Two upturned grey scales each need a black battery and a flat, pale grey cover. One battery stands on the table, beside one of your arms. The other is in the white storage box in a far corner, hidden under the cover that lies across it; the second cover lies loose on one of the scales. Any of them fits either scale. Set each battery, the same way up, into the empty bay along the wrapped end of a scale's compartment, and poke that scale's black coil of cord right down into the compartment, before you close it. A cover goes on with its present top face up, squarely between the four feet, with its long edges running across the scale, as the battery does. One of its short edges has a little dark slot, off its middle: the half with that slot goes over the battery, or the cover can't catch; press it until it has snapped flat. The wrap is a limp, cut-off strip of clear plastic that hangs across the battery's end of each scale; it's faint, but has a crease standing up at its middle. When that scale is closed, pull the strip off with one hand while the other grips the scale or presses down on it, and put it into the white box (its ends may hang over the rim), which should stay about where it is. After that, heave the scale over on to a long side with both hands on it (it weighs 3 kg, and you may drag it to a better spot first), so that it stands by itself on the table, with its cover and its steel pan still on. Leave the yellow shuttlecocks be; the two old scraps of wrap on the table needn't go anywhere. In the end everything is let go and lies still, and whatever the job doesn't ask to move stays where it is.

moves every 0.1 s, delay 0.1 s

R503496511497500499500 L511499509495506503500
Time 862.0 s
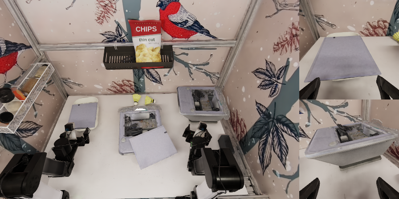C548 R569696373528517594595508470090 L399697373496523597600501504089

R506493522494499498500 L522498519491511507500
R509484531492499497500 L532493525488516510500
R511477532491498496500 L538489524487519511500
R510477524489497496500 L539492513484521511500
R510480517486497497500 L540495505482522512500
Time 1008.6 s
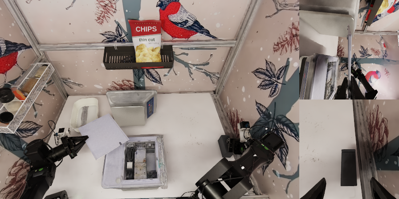C548 R608690346503572569600499497069 L426669344579508560505400507004

R504533515495501500500
R507530515495502499500
R507531514495502499500
R506524510496503499500
R506521507497503499500
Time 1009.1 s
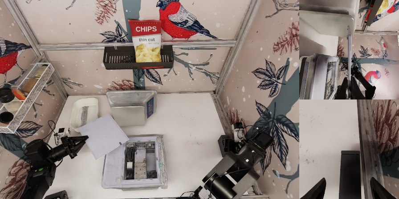C548 R608700351501575567600500499069 L426669344579508560505400507004

R506518506498503499500
R505520507498502500500
R503517505497502501500
R502515504497502500500
R502514503498502500500
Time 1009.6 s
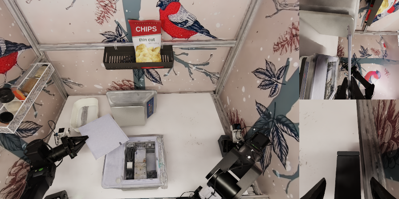C548 R609704353502574567600498499069 L426669344579508560505400507004

R501516503497502501500
R501518503497502501500
R501518503497502501500
R501515502497502501500
R501512502497502501500
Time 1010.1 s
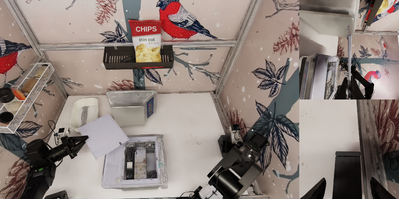C548 R609708353502574567600498499069 L426669344579508560505400507004

R502509502497502501500
R501509501497502501500
R500509501497502501500
R500509501497502501500
R500508500497502501500
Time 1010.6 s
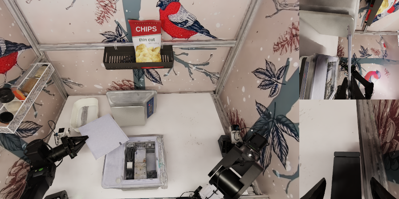C548 R609709354503575566600498499069 L426669344579508560505400507004

R500505499
R501502499
hold
hold
hold
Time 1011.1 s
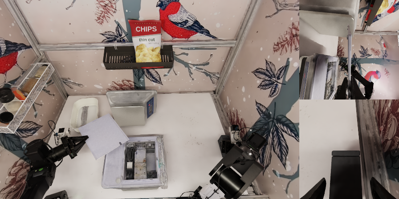C548 R610710354503576565600498497069 L426669344579508560505400507004

R499500500500500501460
R499500500500500501460
R499500500500500500460
R500500500500500500460
R501500500500500500460
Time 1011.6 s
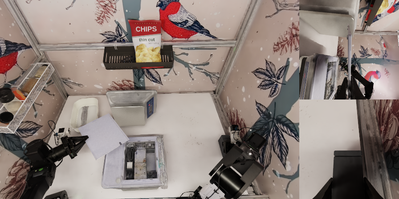C548 R609710354503576565600499497045 L426669344579508560505400507004

R501500500500500500460
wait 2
R504492505503499498490
R507484510507499496490
R509472514510498493490
R512459519513497491490
R511441518513497491490
R510422517513497491490
R511424518513497491490
R511430519515497489490
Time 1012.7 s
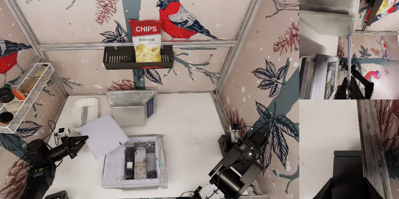C548 R610705354502577563600501497045 L426669344579508560505400507004

R507430513512497491490
R501425506508498495490
R502428508509498494490
R502420506508499494490
R499419501505499496490
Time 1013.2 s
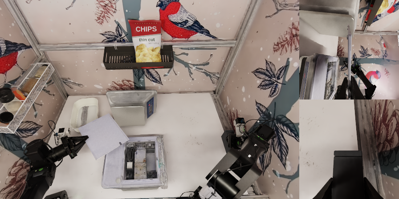C548 R610693353501579562600502496045 L426669344579508560505400507004

R498432501504499497490
R499446504507498495490
R497463504508498495490
R497469504508498495490
R501467508510497493490
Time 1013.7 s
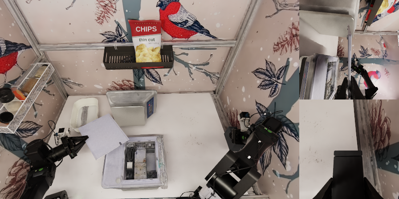C548 R609684351499582557600506494045 L426669344579508560505400507004

R503465510511497492490
R503465511512497492490
R503468511511497493490
R502477509509497495490
R502489507505498498490
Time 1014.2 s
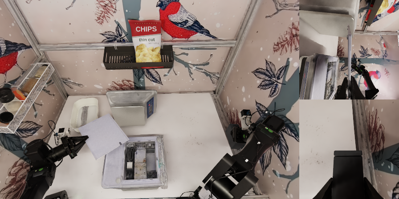C548 R609677352503578562600501495045 L426669344579508560505400507004

R502499504
R502503502
R502503501
R502503501
R488502507498499501490
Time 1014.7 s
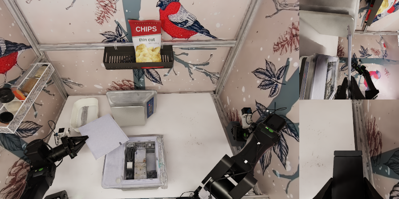C548 R609675353503576565600499497045 L426669344579508560505400507004

R474501513497499502490
R462500517495499503490
R470499511496501503490
R472497504495504502490
R471496501494506501490
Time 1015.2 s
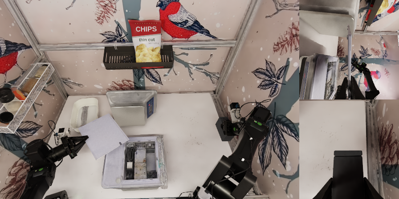C548 R597675361495577564600503505045 L426669344579508560505400507004

R465496500493507500490
R469498499494506501490
R471499495494507501490
R473501493493508501490
R468502493492508500490
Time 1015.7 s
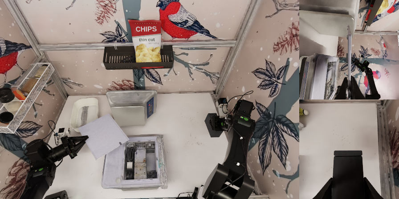C548 R583672365492578562600505507045 L426669344579508560505400507004

R473502493493507500490
R474501490494508500490
R476500488495509499490
R472499488495509498490
R477500489496508498490
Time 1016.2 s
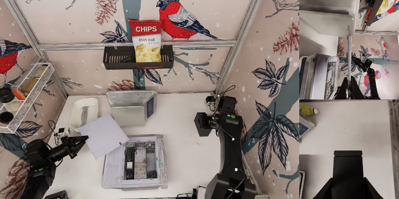C548 R567670365489580559599508508045 L426669344579508560505400507004

R478502487495509498490
R480502485496510497490
R475500484497510497490
R482500486498509497490
R485500484498511497490
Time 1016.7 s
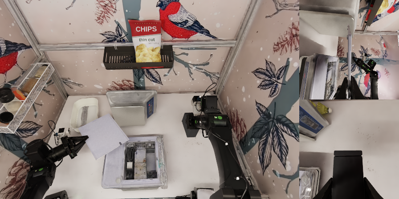C548 R548666362484580558599511512045 L426669344579508560505400507004

R486501483498512497490
R479499480499511497490
R486499483500510497490
R490498482502511498490
R492497482502512498490
